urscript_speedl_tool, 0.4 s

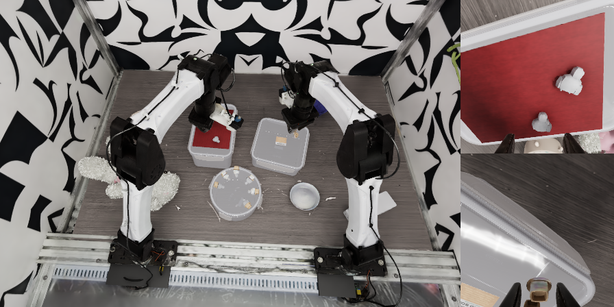R 210 750 497, 1 100 -1, 93 0 38, 27. L -85 693 480, -7 99 9, -36 6 -93, 41. Camera 843, -1 88 47, 100 1 0

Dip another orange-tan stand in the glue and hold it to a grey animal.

speedl(in_tool([0.001, 0.000, -0.001, 0.00, 0.00, 0.00]), a=5) # right
rq_move(181) # right
speedl(in_tool([0.000, 0.000, 0.000, 0.00, 0.00, 0.00]), a=5) # left
rq_move(139) # left
